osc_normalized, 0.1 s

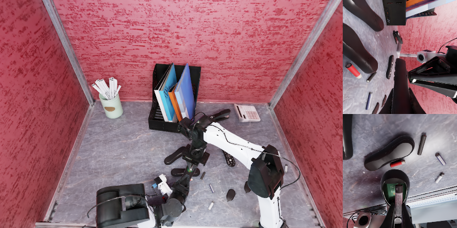R 245 -21 131, -25 12 -96, -48 -88 2, 9. L 204 3 107, 87 -47 -14, 12 -6 99, 20. Camera -111 81 910, 65 -1 -76, -1 -100 1

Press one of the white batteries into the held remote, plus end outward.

[0.000, 0.000, 0.000, 0.000, 0.000, 0.000, 1.00, 0.006, -0.006, 0.006, -0.011, 0.001, 0.013, 1.00]
